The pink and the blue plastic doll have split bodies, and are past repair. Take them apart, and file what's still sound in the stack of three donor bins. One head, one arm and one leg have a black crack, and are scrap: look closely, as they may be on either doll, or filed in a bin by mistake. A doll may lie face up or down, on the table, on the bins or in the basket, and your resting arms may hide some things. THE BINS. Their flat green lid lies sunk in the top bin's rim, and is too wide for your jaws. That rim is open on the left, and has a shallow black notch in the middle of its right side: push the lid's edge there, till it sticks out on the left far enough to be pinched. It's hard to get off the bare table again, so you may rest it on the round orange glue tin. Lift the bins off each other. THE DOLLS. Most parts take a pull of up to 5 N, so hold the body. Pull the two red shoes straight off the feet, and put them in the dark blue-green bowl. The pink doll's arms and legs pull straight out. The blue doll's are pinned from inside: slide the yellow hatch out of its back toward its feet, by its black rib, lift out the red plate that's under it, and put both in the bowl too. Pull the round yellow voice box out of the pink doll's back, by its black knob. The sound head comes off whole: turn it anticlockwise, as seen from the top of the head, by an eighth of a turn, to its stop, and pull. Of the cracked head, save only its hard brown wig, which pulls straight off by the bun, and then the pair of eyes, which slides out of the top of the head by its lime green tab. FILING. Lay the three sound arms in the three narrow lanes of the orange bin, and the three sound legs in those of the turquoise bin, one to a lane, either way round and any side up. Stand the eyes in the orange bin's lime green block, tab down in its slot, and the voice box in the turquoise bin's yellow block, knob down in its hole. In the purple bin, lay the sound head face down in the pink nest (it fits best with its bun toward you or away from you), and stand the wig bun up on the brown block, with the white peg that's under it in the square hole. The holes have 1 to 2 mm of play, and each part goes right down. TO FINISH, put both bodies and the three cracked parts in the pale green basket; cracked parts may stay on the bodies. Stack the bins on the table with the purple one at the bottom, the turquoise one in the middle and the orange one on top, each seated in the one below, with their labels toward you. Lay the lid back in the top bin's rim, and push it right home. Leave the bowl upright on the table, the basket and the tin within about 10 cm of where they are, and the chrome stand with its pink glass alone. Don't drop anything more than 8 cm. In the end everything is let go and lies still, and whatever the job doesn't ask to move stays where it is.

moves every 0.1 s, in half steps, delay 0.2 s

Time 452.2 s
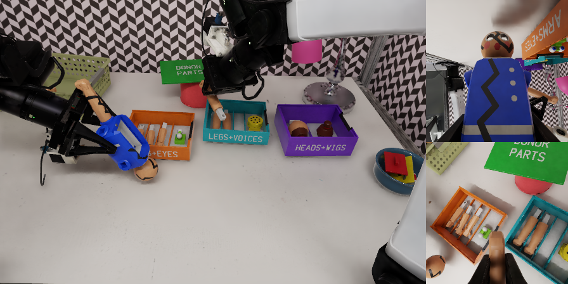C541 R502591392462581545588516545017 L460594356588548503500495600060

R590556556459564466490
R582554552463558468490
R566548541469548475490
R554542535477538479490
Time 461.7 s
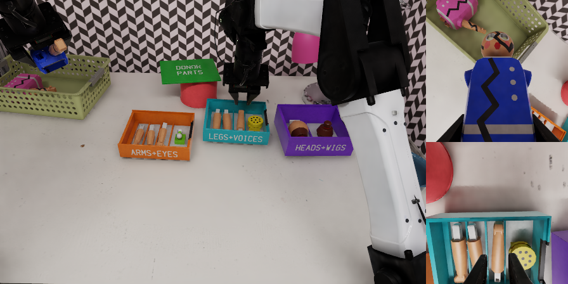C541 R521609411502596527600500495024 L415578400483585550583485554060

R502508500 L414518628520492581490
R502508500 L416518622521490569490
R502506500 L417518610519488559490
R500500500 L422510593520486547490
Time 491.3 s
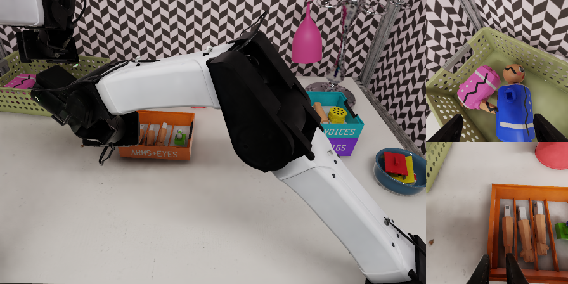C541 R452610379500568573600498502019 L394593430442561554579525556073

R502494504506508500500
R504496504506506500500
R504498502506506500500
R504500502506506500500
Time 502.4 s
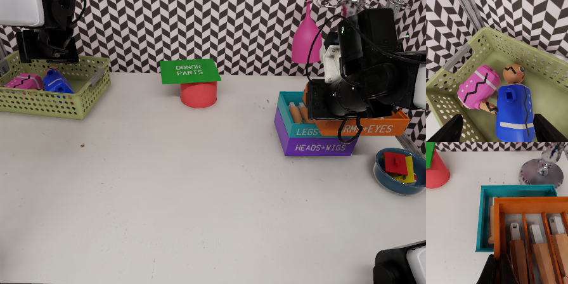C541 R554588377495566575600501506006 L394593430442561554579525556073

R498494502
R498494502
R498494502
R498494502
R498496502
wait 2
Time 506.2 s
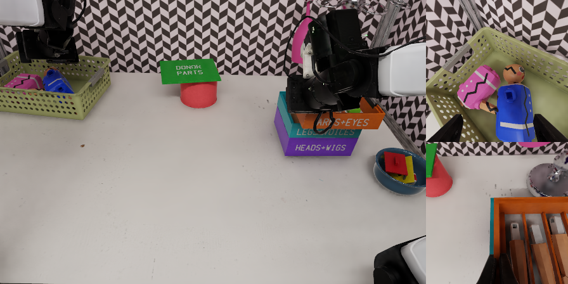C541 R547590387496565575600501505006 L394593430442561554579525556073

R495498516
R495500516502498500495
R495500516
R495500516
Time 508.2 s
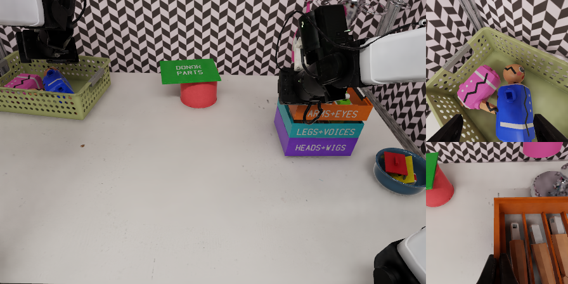C541 R545591394495564577600502505006 L394593430442561554579525556073

hold
hold
R498502500
R496506500
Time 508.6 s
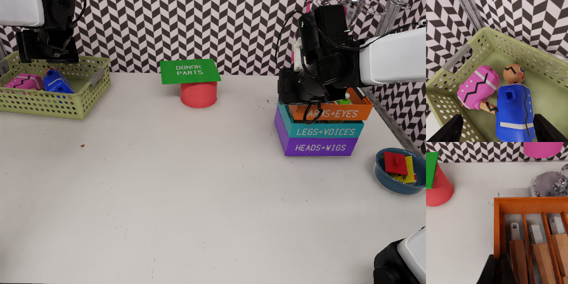C541 R545591394495564576600501505006 L394593430442561554579525556073

R498510500
R498514500498500498495
R500518498496500498495
R502518500
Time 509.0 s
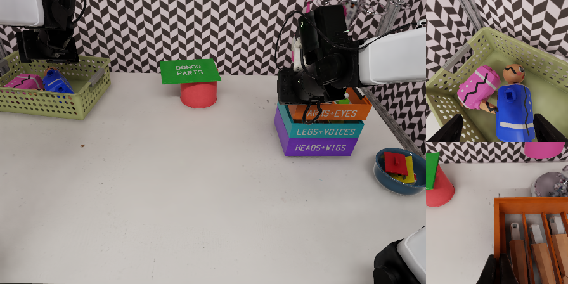C541 R544591394495564577600501506006 L394593430442561554579525556073

R506514502
R502510504
R494506504
R490502498
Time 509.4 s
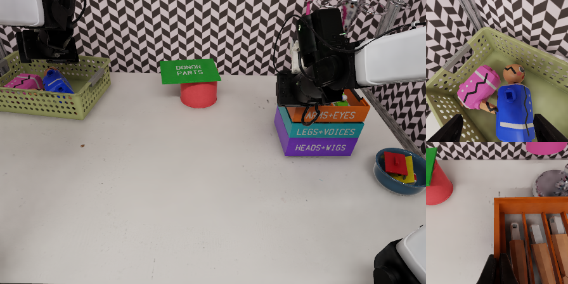C541 R544593395495565576600500506006 L394593430442561554579525556073

R490502494
R495502488
R499502484
R509502484
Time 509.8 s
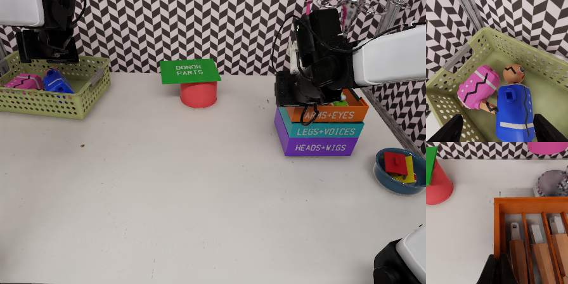C541 R543593395495565576600500507006 L394593430442561554579525556073

R515502483
R519502487
R520502491
R518504495
R518504499
R510504498
R500504498
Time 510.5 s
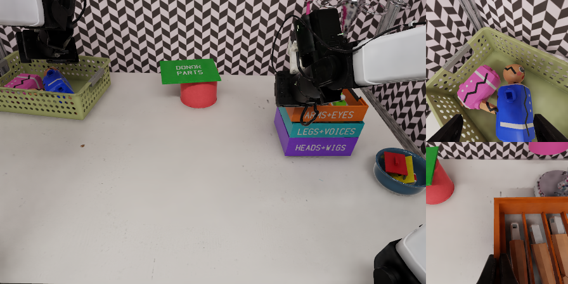C541 R544593395495565576600500507006 L394593430442561554579525556073

R498504494
R496504492
R500504492
R502504490
R504504490
R502504492
R502504490
R504504490
R502504490498502500515
R502504492498502500515
R502504490498502500512
R505510488
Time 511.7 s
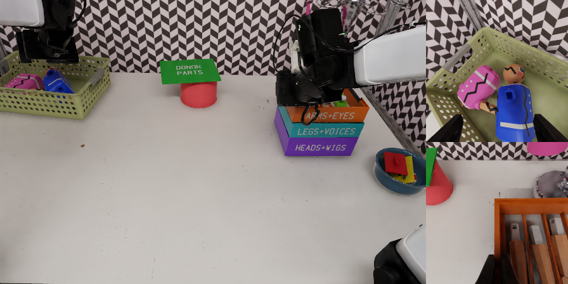C541 R544592396495564577600500507019 L394593430442561554579525556073

R505516486492502500500
R505520488492500500500
R505522488492500500500
R505520488492500500500
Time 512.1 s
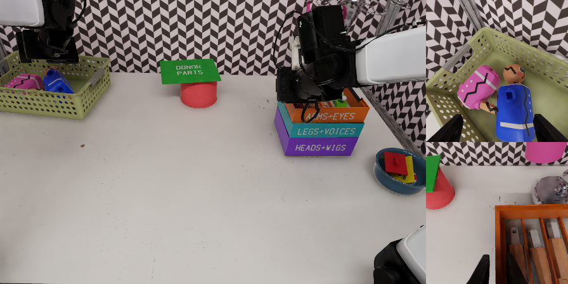C541 R544591396495563578600500506019 L394593430442561554579525556073

R502514490494500500500
R502508496
R500504498
hold
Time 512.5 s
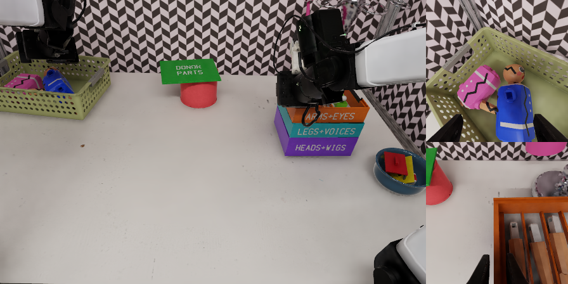C541 R544593394495565576600500506019 L394593430442561554579525556073

hold
hold
R498502500500500502481
R498500500500500500481
R498500500500500500494
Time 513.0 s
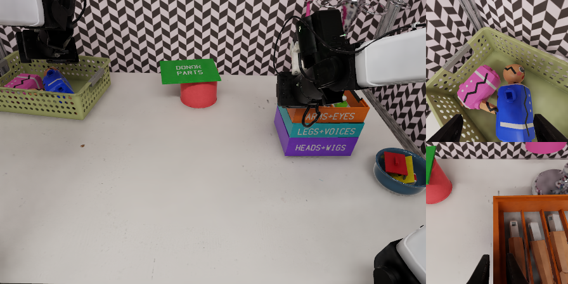C541 R544593394495565576600500506006 L394593430442561554579525556073

R500500500500500500495
R500500500500500500495
hold
hold
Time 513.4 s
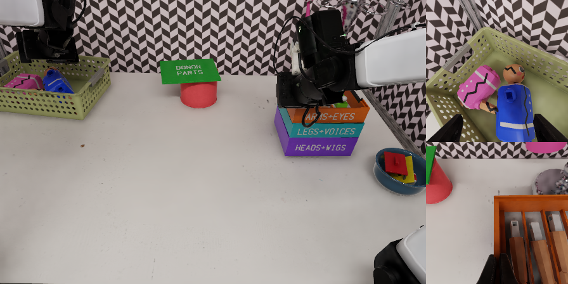C541 R544593394495565576600500506006 L394593430442561554579525556073

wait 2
R502500500
R502500498498502500495
R500498494
R498496490
R500500492
R500502494496502500495
R500504496
R500506498494502500495
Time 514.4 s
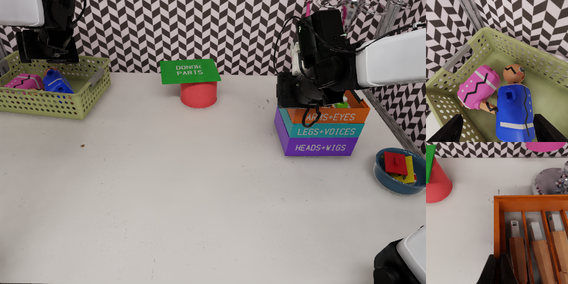C541 R544593394495566575600500506006 L394593430442561554579525556073

R500506498
R500508498494502500495
R500508498494502500495
R500506498494502500495
R500508498494502500495
R500508498494502500495
R500506500
R500506500
R500504502
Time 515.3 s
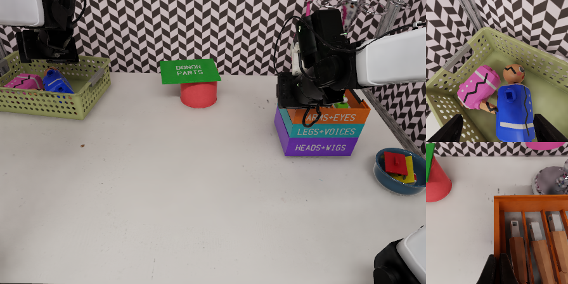C541 R544593393496567574600500505006 L394593430442561554579525556073

R500504502
R500504500
R500504500
R500504500
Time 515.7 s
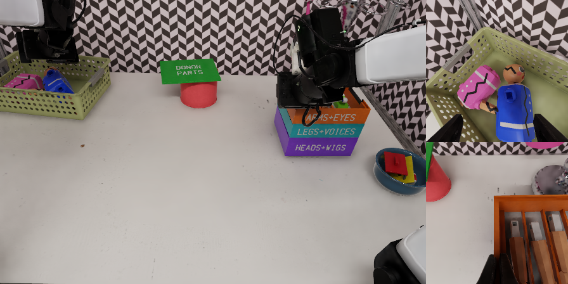C541 R544593393496567574600500505006 L394593430442561554579525556073

R500504500
R500504500
R500504500
R500504500
R500504500
R500504500
R500504500
R500504500
R500504500500500500515
R500504498500500500515
R500502500500500500512
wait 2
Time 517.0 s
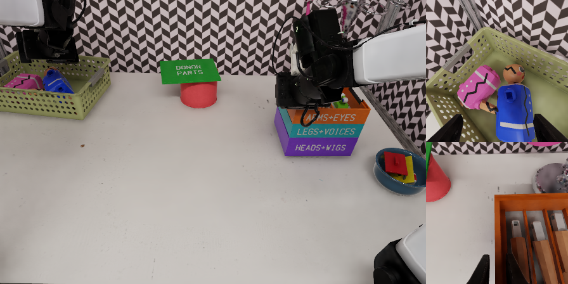C541 R544594394496568574600501504019 L394593430442561554579525556073

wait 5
R502494498 L508498498500502494500
R502492496 L518498499499504486500
R502488492 L538488500503508472500
R505484486 L554474502510512458500
R505472486498498498500 L576460505517518443500
R502458490 L592444504521522431500
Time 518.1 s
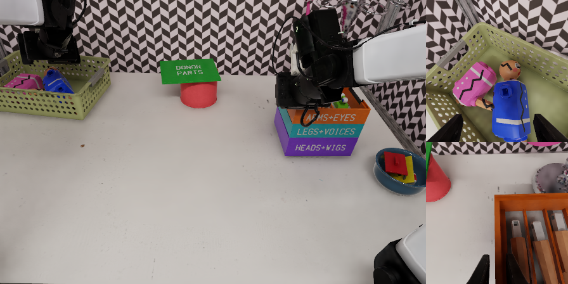C541 R544594393496568573600501504019 L397595430449566555582519554073

R500438500 L606432503528524419495
R498418510 L614432501528526413495
R519410525512506503500 L620448497526528411494
R543412532518512505500 L622460502526530409500
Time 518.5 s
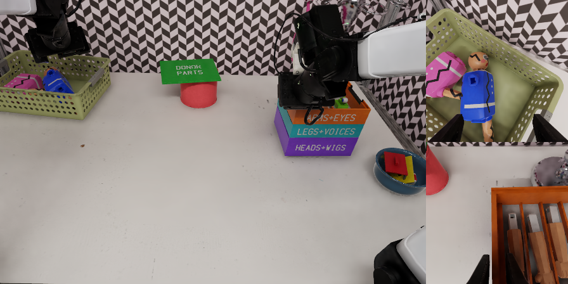C541 R545593391497572570600500504019 L409590430474573564588490547070

R567450527514518503500 L618466501526530409495
R577476522512522501500 L614458503528530407500
R555482517510516500500 L610448503532530409495
R537488514510510500500 L608440503534530411500
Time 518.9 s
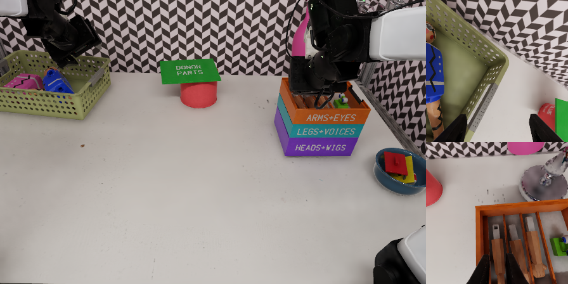C541 R553587394503571571600500496019 L427591429517569571578447533063

R519482513512506501500 L604438503536530416495
R511478515512502501500 L598438500536528418500
R505472516514502501500 L594444498533528423495
R505470518514502501500 L588454498531528427500
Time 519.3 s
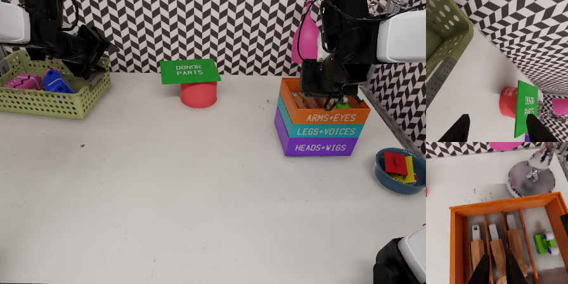C541 R557589393506572569600500492019 L440591428547549573552417521057

R505470518514502501500 L586476496527528435495
R505470518514502501500 L585502490523528439500
R505472516512502501500 L577524485516526447500
R505478512510500500500 L567530485516524453500
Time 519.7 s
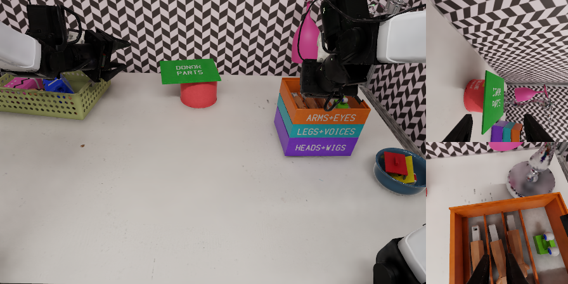C541 R557588394506571570600500492019 L451590429565522573524403509051

R504482506508500500500 L553532486514520465500
R502484504 L543536486511516472500
R498490500 L531528487509512482500
L523524487507510488500
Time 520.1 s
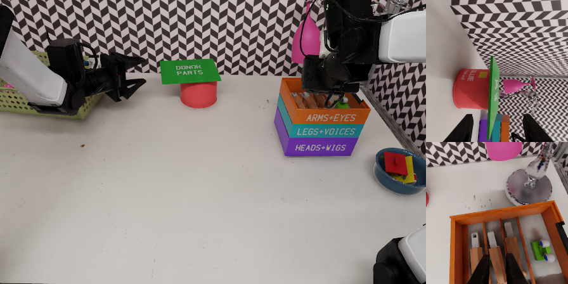C541 R558586396506568573600501491019 L458599428572509569507400506051

L515510489506508492500
L513512489502508494500
L513514489498508496500
L512516491498508498500
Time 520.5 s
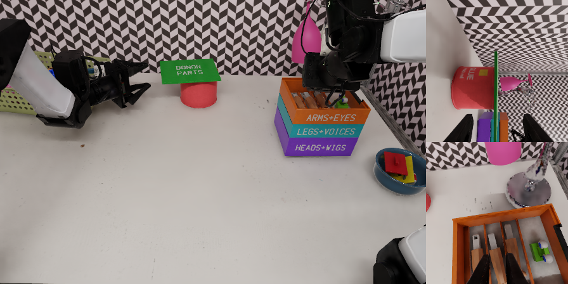C541 R558585396506567574600501491019 L460601428573502568502400501051

L512516491498506498500
L510516490498506498500
L510516492496506498500
L508516492496504500500
